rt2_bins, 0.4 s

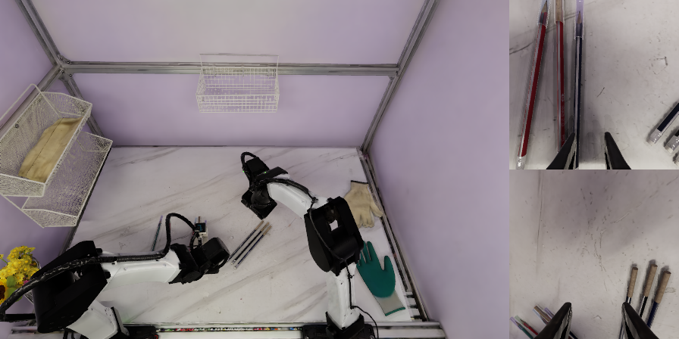R 382 -73 74, 20 18 -96, -61 -75 -27, 46. L 226 84 26, 49 -1 -87, 4 -100 4, 22. Camera -117 -57 906, 63 -2 -78, -1 -100 1

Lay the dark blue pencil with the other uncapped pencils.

0 128 127 127 128 128 128 126 128 128 128 128 129 128 191
